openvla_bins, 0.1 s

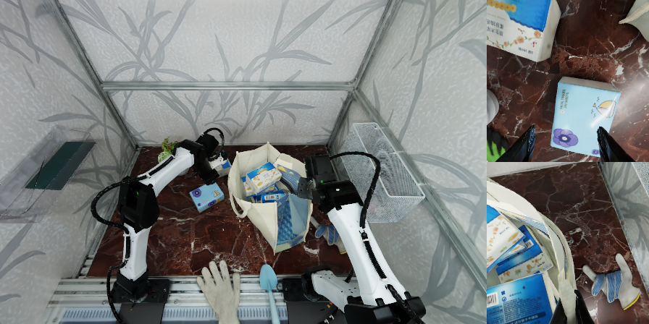R 237 92 721, 16 6 99, 97 16 -17, 8. L -155 68 920, 6 45 89, 66 65 -38, 61. Camera 881, 0 -65 -76

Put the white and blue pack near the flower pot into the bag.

128 128 128 128 128 128 1 131 121 134 137 118 112 162
